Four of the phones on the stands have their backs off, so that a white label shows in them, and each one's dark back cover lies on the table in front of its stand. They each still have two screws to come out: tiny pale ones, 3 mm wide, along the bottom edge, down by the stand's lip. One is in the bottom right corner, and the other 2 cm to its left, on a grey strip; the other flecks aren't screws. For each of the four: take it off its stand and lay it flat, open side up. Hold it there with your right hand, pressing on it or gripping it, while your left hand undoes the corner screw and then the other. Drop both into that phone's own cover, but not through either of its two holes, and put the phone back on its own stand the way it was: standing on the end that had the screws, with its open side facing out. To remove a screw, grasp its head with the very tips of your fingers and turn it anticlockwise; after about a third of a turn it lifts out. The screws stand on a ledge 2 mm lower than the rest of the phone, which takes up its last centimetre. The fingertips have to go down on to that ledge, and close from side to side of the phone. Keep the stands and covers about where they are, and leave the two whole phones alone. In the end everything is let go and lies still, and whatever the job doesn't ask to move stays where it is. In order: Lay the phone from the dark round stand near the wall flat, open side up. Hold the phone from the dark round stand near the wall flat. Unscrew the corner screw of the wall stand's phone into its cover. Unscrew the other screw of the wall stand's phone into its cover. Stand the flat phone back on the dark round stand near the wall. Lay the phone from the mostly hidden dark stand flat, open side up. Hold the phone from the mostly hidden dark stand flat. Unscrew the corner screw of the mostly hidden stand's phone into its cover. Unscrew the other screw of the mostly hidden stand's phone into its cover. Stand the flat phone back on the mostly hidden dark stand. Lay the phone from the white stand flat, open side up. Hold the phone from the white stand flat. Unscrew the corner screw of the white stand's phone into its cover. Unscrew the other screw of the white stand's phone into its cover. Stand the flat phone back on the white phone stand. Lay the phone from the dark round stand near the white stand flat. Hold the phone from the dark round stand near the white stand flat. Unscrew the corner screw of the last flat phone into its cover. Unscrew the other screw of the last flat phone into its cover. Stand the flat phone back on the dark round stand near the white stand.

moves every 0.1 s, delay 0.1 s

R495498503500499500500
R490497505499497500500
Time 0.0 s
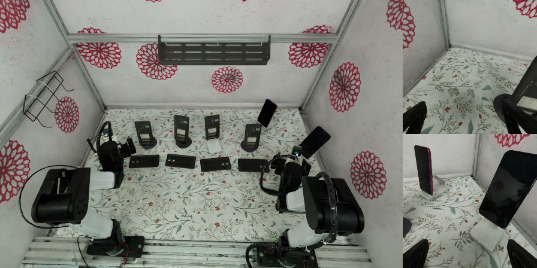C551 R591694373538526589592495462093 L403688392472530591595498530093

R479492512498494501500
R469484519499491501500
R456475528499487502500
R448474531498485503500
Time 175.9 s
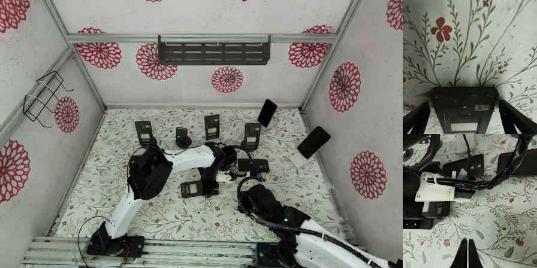C551 R533698333464566566592535515001 L500718349486599498513500401086

R493499501496498504500 L487477496503500495500
R486501500492495507500 L480480494504500492500
R475504502483493512500 L467488489504500492500
R466503504476492516500 L462493490504500491500
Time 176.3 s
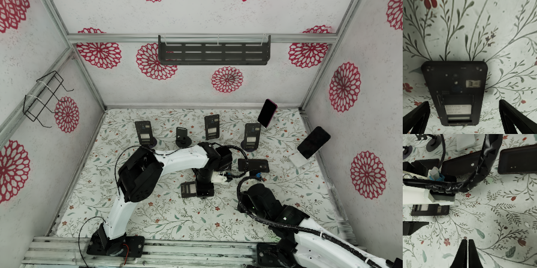C551 R532700333463569562592537514001 L494713345488599498512500401086

R457500512469493522500 L462497490503500492500
R451499517464493527500 L467497491502500492500
R452500521462495527500 L478497495502500493500
R454500521462496527500 L485497496502500494500
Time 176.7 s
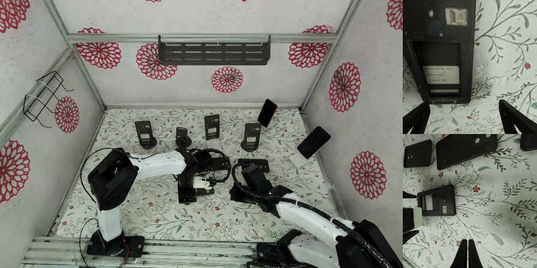C551 R525704338454579541587549503001 L479713340491600498513499401086

R460499517467497523500 L492497499502500495500
R467500513471498519500 L495498500502500496500
R477502504475498514500 L499498503501500497500
R484503500479499510500 L501498504
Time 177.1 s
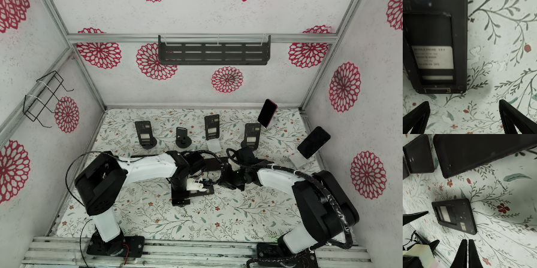C551 R513707349438577513576563484001 L474713337495600499513500401086

R490502496482499508500 L502498504
R493502495485500506500 L502498503
R495500493488500505500 L502497503
R497499492490500504500 L502498503
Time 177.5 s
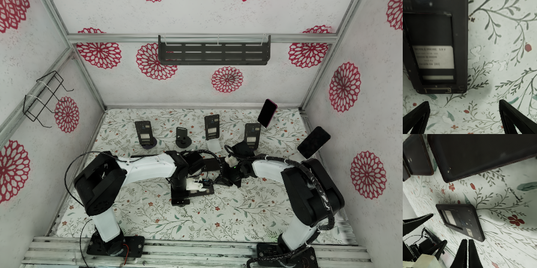C551 R510708351434575505573565477001 L474713338496600499513499401086

R497499492491500503500 L501498502
R498499493492500503500 L502498502
R498499493492500503500 L501498501
R498499493492500503500 L501498501
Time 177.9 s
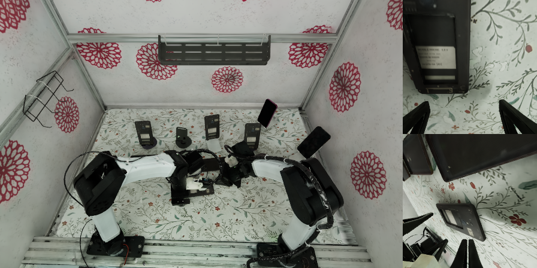C551 R510708351434575504572565476001 L474712338496600499513500401086

R499500494494500502500
R499500495496500501500
R500500497
hold
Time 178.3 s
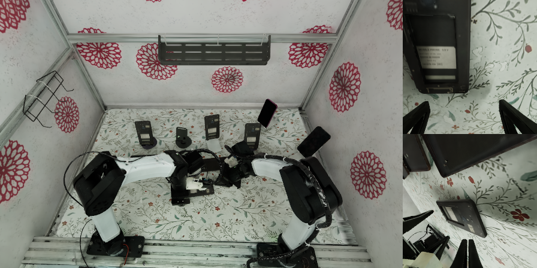C551 R510708349432573499571565472001 L474712338497600499513500401086

hold
hold
hold
R496502502 L501499500501500500460
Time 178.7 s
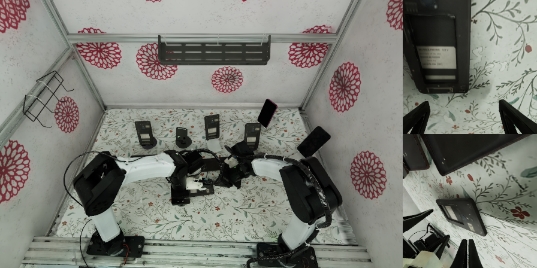C551 R510708349432573499571565472001 L474712338497600499513500401086

R492504504502501501500 L501499500501500500460
R486510503 L501500500501500500460
R481514501503501501500 L501500500500500500463
R482516497502500500500 L502504502501500499473
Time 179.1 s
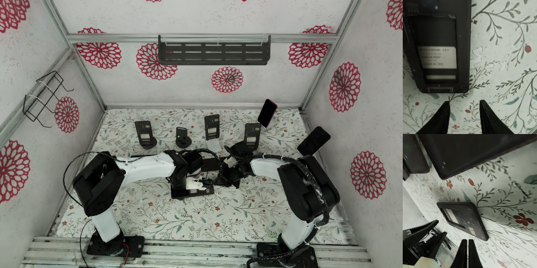C551 R508709350431573499569566471001 L474712338497600500513500401027

R488517494501500498500 L504507504502501499492
R496516496 L503510504
R500515497 L501512502
R502515497 L499512500
